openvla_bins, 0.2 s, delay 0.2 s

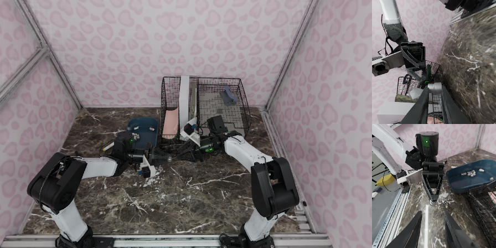R -23 120 811, -93 29 22, 4 -50 86, 37. L -80 143 829, 99 9 9, -12 90 43, 23. Camera 879, 1 -65 -76

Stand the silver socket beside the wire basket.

128 128 128 128 128 128 105 128 128 128 128 129 127 0
